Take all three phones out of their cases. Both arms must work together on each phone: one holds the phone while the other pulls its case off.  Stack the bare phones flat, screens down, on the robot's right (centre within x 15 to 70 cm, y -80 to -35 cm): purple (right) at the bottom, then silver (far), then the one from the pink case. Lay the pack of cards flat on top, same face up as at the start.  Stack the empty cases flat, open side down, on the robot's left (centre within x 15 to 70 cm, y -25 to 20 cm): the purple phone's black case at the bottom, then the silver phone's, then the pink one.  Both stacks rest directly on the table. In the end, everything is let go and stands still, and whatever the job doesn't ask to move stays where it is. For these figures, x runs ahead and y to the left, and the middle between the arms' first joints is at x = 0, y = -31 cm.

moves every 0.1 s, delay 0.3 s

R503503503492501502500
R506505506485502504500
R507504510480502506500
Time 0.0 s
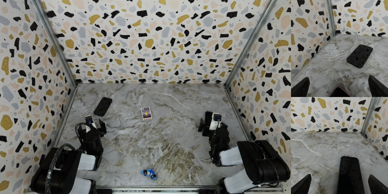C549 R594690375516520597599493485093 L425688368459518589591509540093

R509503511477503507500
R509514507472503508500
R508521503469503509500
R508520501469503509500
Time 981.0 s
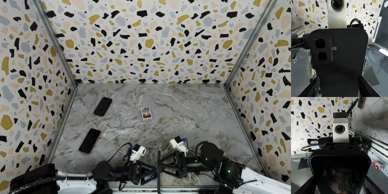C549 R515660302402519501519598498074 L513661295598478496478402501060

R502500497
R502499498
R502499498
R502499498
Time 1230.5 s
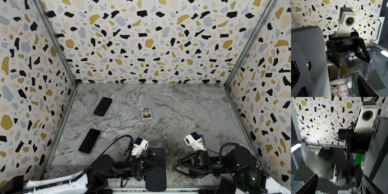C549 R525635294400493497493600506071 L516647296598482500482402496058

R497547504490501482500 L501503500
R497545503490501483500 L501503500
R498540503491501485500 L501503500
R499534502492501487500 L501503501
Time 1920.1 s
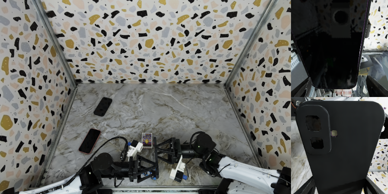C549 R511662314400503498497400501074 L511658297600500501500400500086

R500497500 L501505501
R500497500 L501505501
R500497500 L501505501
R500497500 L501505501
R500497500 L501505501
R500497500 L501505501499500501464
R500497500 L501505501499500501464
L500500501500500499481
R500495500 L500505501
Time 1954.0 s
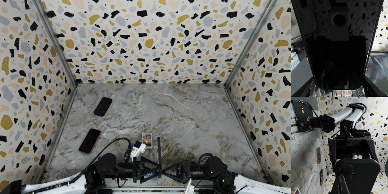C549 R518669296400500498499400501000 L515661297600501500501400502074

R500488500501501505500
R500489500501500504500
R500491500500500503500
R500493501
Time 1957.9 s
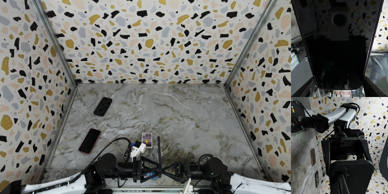C549 R516666296400493499507400501000 L515660298600500501500400502074

R498493498 L502504498
R498493498 L502504498
R498493498 L502504498
R498493498 L502504498
R498493498 L502504498
R498493498 L502504498
R498493498 L502504498
R498493498 L502504498
R498493498 L502504498
R498493498 L502504498
R498493498 L502504498
R498492498 L503505497
R497491497 L504507497499502503490
R497490497501498502500 L504507497499502503490
R496490497501498502500 L503507497499502503490
R496489497502498503500 L503506497499502503490
R496489497502498503500 L503506497499502503490
R496489497502498503500 L503506497499502503490
R496489497502498502500 L503506496499502503490
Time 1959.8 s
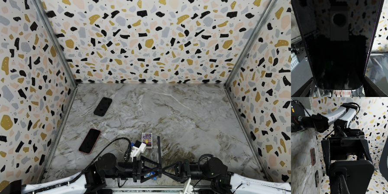C549 R516666296400493499507400501000 L515660298600500501500400502074

R496489497501498502500 L503506496499502503490
R496489497502498502500 L503506496499502503490
R496489497502498502500 L503506497499502503490
R496489497502498502500 L503506496499502503490
R496489497502498502500 L503506496499502503490
R496489497501498502500 L503506497499502503490
R496489497502498502500 L503506497499502503490
R496489497502498502500 L503506496499502503490
R496489497501498502500 L503506496499502503490
R496488497502498503500 L504507496499502503490
R496487496502498503500 L504508496499502504490
R495487496502498503500 L504508496499502504490
R495486496502497503500 L504508496499502504490
R495486496502498503500 L504508496499502504490
R495486496502498503500 L504508496499502504490
R495486496502498503500 L504508496499502504490
R495486496502498503500 L504508496499502504490
R495486496502498503500 L504508496499502504490
R495486496502498503500 L504508496499502504490
R495486496502498503500 L504508496499502504490
R495486496502498503500 L504508496499502504490
R495486496502498503500 L504508496499502504490
R495486496502498503500 L504508496499502504490
R495486496502497503500 L504508496499502504490
R495486496502497503500 L504508496499502504490
R495486496502498503500 L504508496499502504490
R495485496502497503500 L505509495498502504490
R494484496502497503500 L505510495498503504490
R494483496502497503500 L505510495498503505490
R494483496502497503500 L505509495498503504490
R494483496502497503500 L505510495498503504490
R494483496502497503500 L505510495498503504490
R494483496502497503500 L505510495498503505490
R494483496502497503500 L505510495498503505490
R494483496502497503500 L505510495498503504490
R494483496502497503500 L505510495498503505490
R494483496502497503500 L505510495498503505490
R494483495502497503500 L505510495498503505490
R494483496502497503500 L505510495498503505490
R494483496502497503500 L505510495498503505490
R494483496502497503500 L505510495498503504490
R494483496502497503500 L505510495498503504490
R494483496502497503500 L505510495498503505490
R494484496502497503500 L504509495499502504490
R495485496502497503500 L504508496499502503490
R495486496502498503500 L503507497499502503490
R496487497502498503500 L502505497
R496488497502498503500 L502505497
R497489497501498502500 L502506497
R497490497501498502500 L502506497
R498491497 L503506497
R497491497 L503505497
R497491497 L502506497
R497491497 L503506497
R497491497 L502506497
R497492497 L502506497
R497491497 L502506497
R497491497 L503506497
R497491497 L503506497
R497492497 L502506497
R497491497 L502506497
R497491497 L503506497
R497491497 L503506497
R497491497 L502506497
R498493498 L502505498500501502490
R499494498 L501504498
R499495498501499501500 L500503499500501501490
R499496498 L500502499
R500498499 L500502499
R500499499 L500503499
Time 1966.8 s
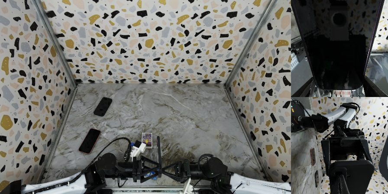C549 R516666296400493499507400501000 L515660298600500501500400501074

L500503499
L500503499
L500503499
L500503499
L500503499
L500503499
L500503499
L500502499
L500503499
L500503499
L500502499
L500503499
L500503499
R501500494501499499500 L500502494500500499490
R501500489500500497500 L499502489500500497490
R501503486500500495500 L499503486500500496490
R499506487500500493500 L498507487500500496490
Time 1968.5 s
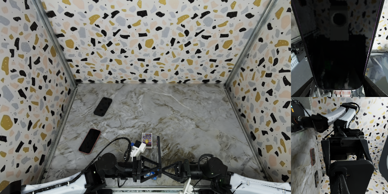C549 R516666296400493499507400500000 L515660298600500500500400501074

R498509493499501492500 L497513492
R498514495499502491500 L497516495499497500490
R499514495499502491500 L497515494499497500490
R500514494499502491500 L497514493499498499490
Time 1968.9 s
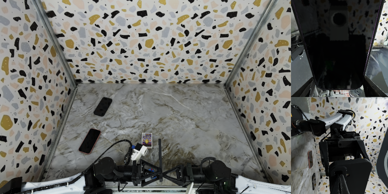C549 R517663291400492497508400499000 L515657293600494498494400500074

R500514496499502491500 L497513496
R500513500499502493500 L498513499
R500513502499502494500 L497513501
R499514502499502495500 L497513501
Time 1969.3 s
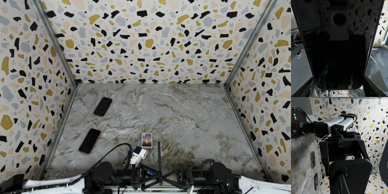C549 R517663289400496496504400499000 L515657290600491498491400500074

R500513501499501495500 L497512501
R500512500499501495500 L498513500
R500511500500500496500 L498511500
R500506500 L499508500
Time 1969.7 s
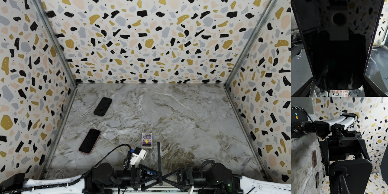C549 R517663289400497498503400500000 L514658290600490499490400501074

L499505501
L500503501
hold
hold
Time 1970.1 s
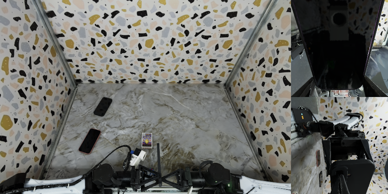C549 R517666289400502498498400500000 L514660290600492499492400501074

hold
hold
R499500499
R498499499
R498500500
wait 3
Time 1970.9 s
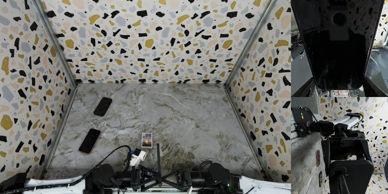C549 R517666289400502498498400500000 L514661290600492500492400501074

R498499500 L501499499
R497498499 L502499499
R498498500 L502499499
R498499499 L501497499
R498499499 L501497499
R498499499 L501497499
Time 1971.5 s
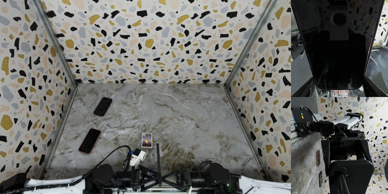C549 R516667289400502499498400500000 L514661290600492500492400501074

R498499499 L501497499
L501497499
R498500499 L501497499
R498500499 L501497499
R498500499 L501497499
R499500499 L501498499
L501498499
L502498499
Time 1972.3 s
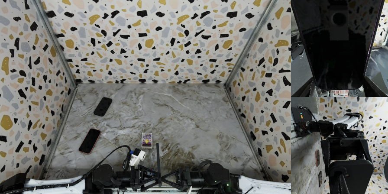C549 R516666289400501499499400500000 L514661290600492500492400501074

L502498499
R498500498 L502497499
R497500498499499499500 L503497498
R497499498 L503497498
R497499498 L503497498
R497499498 L503497499
R497499498 L503497499
R497499498 L503497499
R497499498 L503497498
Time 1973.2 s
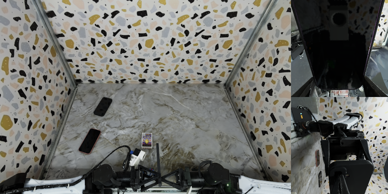C549 R516666289400501499499400500000 L514661290600492500492400501074

R497499498 L503497498
R497499499 L503497499
R497499499 L503497499
R497499498 L503497498
R497500499 L503497498
R497499499 L503497499
R497499498 L503497499
R497499498 L504497498500501501490
R496499498 L505497498
R496499498 L505497498
R496499498 L505497498
R496499498 L505496498
R496499498 L505496498
R496499498 L505496498
R496499498 L505496498
R496499498 L505496498
R496499498 L505496498
R496499498 L505496498
R496499498 L505496498
R496499498 L505496498
R496499498 L505496498
R496499498 L505496498
R496499498 L505496498
R495499498 L506496498
R495498498 L506496498
R495498498 L506496498
R496498498 L506496498
R496498498 L506496498
R496498498 L506496498
R496498498 L506496498
R496498498 L506496498
R496498498 L506496498
R496498498 L506496498
R496498498 L506496498
R496498498 L506496498
R496498498 L506496498
R496498498 L506496498
R495498498 L506496498
R495498497499499498500 L507496498500501502490
R495498497 L507496498
R495498497 L507496498
R495498498 L507496498
R495498498 L507496498
R495498498 L507496498
R495498498 L507496498
R495498498 L507496498
R495498498 L507496498
R495498498 L507496498
R495498498 L507496498
R495498498 L507496498
R495498498 L507496498
R495498498 L507496498
R494498497 L507495498
R494498497 L508495498
R494498497 L508495498
R494498498 L508495498
R494498498 L508495498
R494498498 L508495498
R494497498 L508495498
R494498498 L508495498
R494498498 L508495498
R494498498 L508495498
R494498498 L508495498
R494498498 L508495498
R494498498 L508495498
R494498498 L508495498
R494498498 L508495498
R494497498 L508495498
R493497497 L509495498499502502490
R493497497 L509495498
R493497498 L509495498
R493497498 L509495499
R493497498 L509495499
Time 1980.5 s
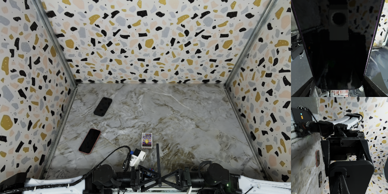C549 R516666289400502498498400500000 L514661290600492500492400501074

R493497498 L509495499
R493497498 L509495499
R493497498 L509495499
R493497498 L509495499
R493497498 L509495499
R493497498 L509495499
R493497498 L509495499
R493497498 L509495499
R493497498 L509495499
R493497497 L509495499
R492497497499498498500 L510495499
R492497497 L510495499
R492497497 L510495499499501503490
R492497498 L510495499
R492497498 L510494499
R492496498 L510494498
R492496498 L510494498
R493495498 L510493498
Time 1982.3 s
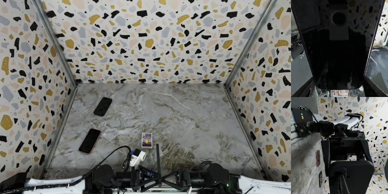C549 R516667289400502498498400500000 L514661290600492500492400501074

R493495498 L510493498
R492496498 L510493498
R492495498 L510493498
R492494498 L510492498
R492494498 L510491498
R492493498 L510491498
R493494499 L509492498
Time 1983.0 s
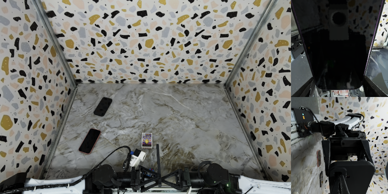C549 R516667289400503498497400500000 L514662290600493500493400501074

R494494499 L507492499500501500490
R495494499500499500500 L506492499
R496494500 L505492499
R496494500 L505492499
R496494500 L505492499
R496494499 L505492499
R496494499 L505492499
R496494499 L505492499
R496494499 L505492499
R496494499 L505492499
R496494500 L505492499
R496494500 L505492499
R496494499 L505492499
R496494499 L505492499
R496494499 L505492499
R496494499 L505492499
R496495500500500501500 L504492500
R497495500 L503493500500501499490
R498495500 L502493500
R499495500 L502493500500500498490
R499495500 L502493500
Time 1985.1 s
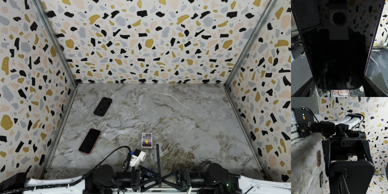C549 R516667289400503498497400500000 L514662290600493500493400501074

R498496500 L502493500
R498497500 L502494500
R498496500 L502494500
R498496500 L502494500
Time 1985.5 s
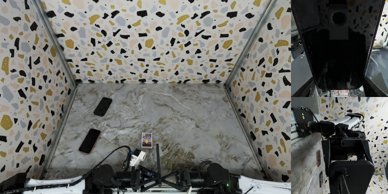C549 R516667289400503498497400500000 L514662290600493500493400501074

R498496499 L502494500
R498496499 L502494500
R498496500 L502494500
R498496500 L502494500
R498496500 L502494500
R498496500 L502494500
R498496500 L502494500
R498496500 L502494500
R499497501500501501500 L501494500
R500497501 L500494500
R500497501 L500495500
R500498500 L499495500
R500498500 L499496501
R500498500 L500497501
R500498500
hold
L500497500
L500498500
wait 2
R503499501
R505499501
R507501501
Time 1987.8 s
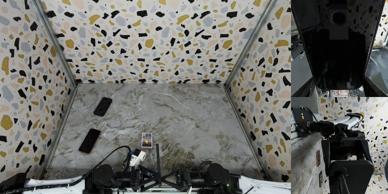C549 R516667289400502498498400500000 L514661290600492500492400502074

R508504500
R505509500499500497500
R503513501498500495500
R501515501498500494500
R500515501498499495500
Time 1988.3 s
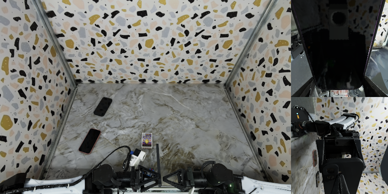C549 R518663288400497499503400499000 L514661290600492500492400502074

R500513501498499496500
R500512501498499496500
R500510500499499496500
R500508499499499497500
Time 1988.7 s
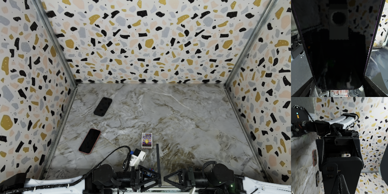C549 R519663289400498499502400499000 L514661290600492500492400502074

R500506499
R500504500
R500502500
hold
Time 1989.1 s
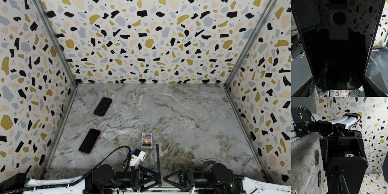C549 R519665289400500499500400499000 L514661290600492500492400502074

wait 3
R500497500500500500540 L501499500501500502490
R500494500500500499540 L501501500501500505490
R499491500500500498525 L501503500501500508490
R499485500 L500505500501500509490
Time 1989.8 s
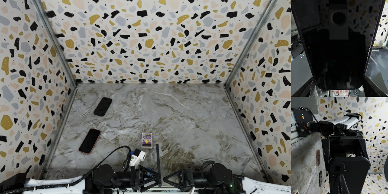C549 R519666289400502498498400500007 L514661290600493500493400502074

R499478499501500501500 L500507500501500507490
R499475499502500501500 L500509500501500506490
R499478499 L499509500501500504490
R500481500502501502500 L499505500
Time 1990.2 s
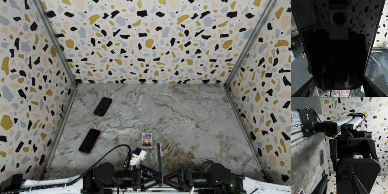C549 R519668289400506498494400501039 L515660290600498500498400502074

R500484500502501503500
R500485500502500503500
R500483500502500504500
R500482500502500504500
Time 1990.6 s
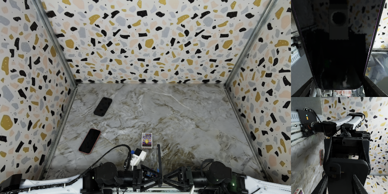C549 R518666289400508498492400502039 L515663290600503500503400502074

R500484499502500504500
R500488500502500503500
R500495500
hold
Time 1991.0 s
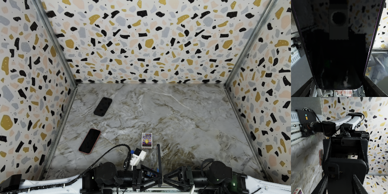C549 R518664289400507498493400502039 L515662290600502500502400501074

hold
hold
R498500500
R497500500
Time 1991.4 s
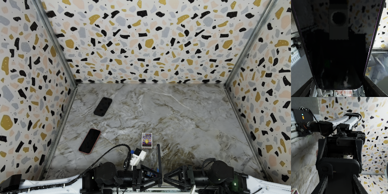C549 R518662289400506498494400500039 L515662290600502500502400501074

R496500500
R495498500
R495496500
R494494500501501503500
R496494500501501503500
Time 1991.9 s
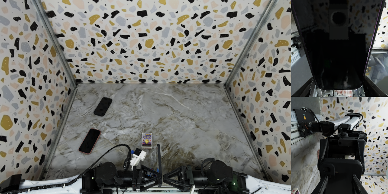C549 R518663289400507498493400501039 L515662290600502500502400501074

R497494501501501503500
R499493502501501503500
R499493502501501503500
R499494502500501503500
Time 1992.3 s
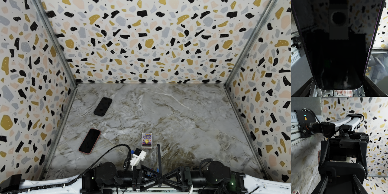C549 R517664288400508498492400501039 L515662290600502500502400501074

R499495502500501503500
R499496502
R499498501
hold
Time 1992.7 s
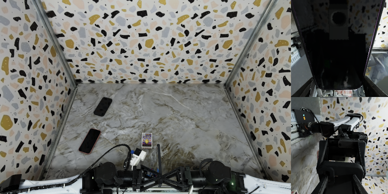C549 R517663288400507498493400500039 L515662290600502500502400501074

hold
hold
hold
R500503500
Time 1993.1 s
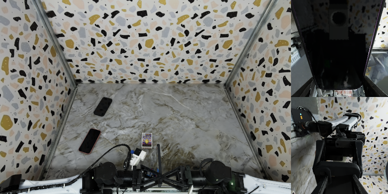C549 R516662288400505498495400499039 L514662290600502500502400501074

R500503500
R500503499
R500503499
R501503499
R500504499 L501501499
R499505499500499498500 L502501499
R499505499 L502501499
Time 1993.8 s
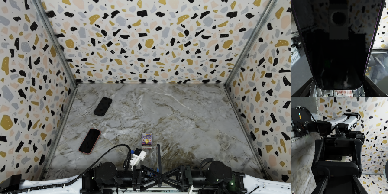C549 R516661289400504499496400500039 L514662290600502500502400501074

R499505499
R499505499
R499505499
R499505499
R499505499
R499505500
R499505500
R499505500
R499505500
R499505500
R499505500
R500505500
R499506500 L501499499500500500490
R498507499500500497500 L502499499
R498507500500500497500 L502499499
R498507499500500497500 L502499500
R498507500500500497500 L502499500
R498507500500500497500 L502499500
R498507500500500497500 L502499500
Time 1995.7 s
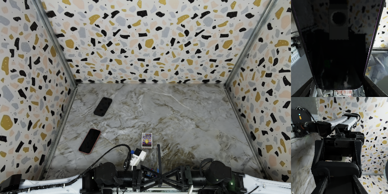C549 R516661288400504498496400500039 L515662290600502500502400501074

R498507500500500497500 L502499500
R498507500500500497500 L502499500
R498507500500500497500 L502499500
R498507500500500497500 L502499500
R498507500500500497500 L502499500
R498507500500500497500 L502499500
R498507500500500497500 L502499500
R498507500500500497500 L502499500
R497508499499500496500 L503499500500500501490
R497509499499499496500 L504499499
R497509499499499496500 L504499499
R497509499499499496500 L504499499
R497509500499500496500 L504499500
R497509500499500496500 L504499500
R497509500499500496500 L504499499
R497509499499500496500 L504499500
R497509499499500496500 L504499500
R497509499499500496500 L504499499
R497509500499500496500 L504499500
R497509499499499496500 L504499500
R497509500499500496500 L504499500
R497509500499500496500 L504499500
R497509500499500496500 L504499500
R496509499499499496500 L504500499499501502490
R496508499499499496500 L504502499
R495507499499499496500 L505503499499501503490
R495507499499499496500 L505505500499501504490
R495507499500500496500 L505505500499500504490
R495507499500500496500 L505504500499500504490
R495507499499499496500 L505504500499500504490
R495507499499499496500 L505505499499501504490
R495506499500499496500 L505504499499501504490
R495506499500499496500 L505504499499501504490
R495506499499499496500 L505505500499501504490
R495507500499499496500 L505505500499500504490
R495507500499500496500 L505505500499500504490
R495507500500500496500 L505505500499500504490
R495506500500500496500 L505504499499501504490
R495506499499499496500 L505505499499501504490
R495506499499499496500 L505504499499501504490
R495507499499499496500 L506505499499501504490
R494508499499499496500 L507506499499501505490
R494508499499499496500 L507506499499501505490
R494507499499499496500 L507506499499501505490
R494507499499499496500 L507506499499501505490
R494507499499499496500 L507506500499501505490
R494507499499499496500 L507506500499501505490
R494508499499499496500 L507506499499501505490
R494507499499499496500 L507506499499501505490
R494507499499499496500 L507506500499501505490
R494507499499499496500 L507506500499501505490
R494507499499499496500 L507506499499501505490
R494507499499500496500 L507506500499501505490
R494507499499500496500 L507506500499500505490
R494507499499499496500 L507506499499501505490
R493508498499499496500 L508507499499501505490
R493508498499499495500 L508508498498501506490
R493509498499499495500 L508508499498501506490
